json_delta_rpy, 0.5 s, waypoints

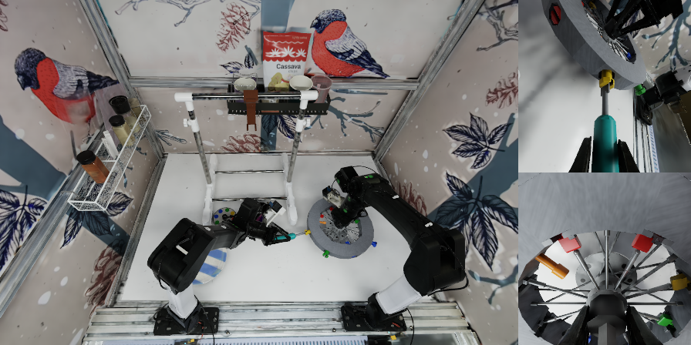R 291 -232 130, 2 0 -100, 55 -83 1, 32. L 245 -28 105, -10 -93 -35, -70 -18 69, 21. Camera -93 87 894, 63 -2 -77, -1 -100 1

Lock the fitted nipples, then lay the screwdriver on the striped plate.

{"right": {"position": {"x": 0.4, "y": 0.3, "z": -0.1}, "rotation": {"roll": 0.2, "pitch": 0.1, "yaw": 0.8}, "grip": 0.00}, "left": {"position": {"x": 2.5, "y": -0.8, "z": 1.3}, "rotation": {"roll": -1.9, "pitch": 1.5, "yaw": -2.7}, "grip": 0.00}}
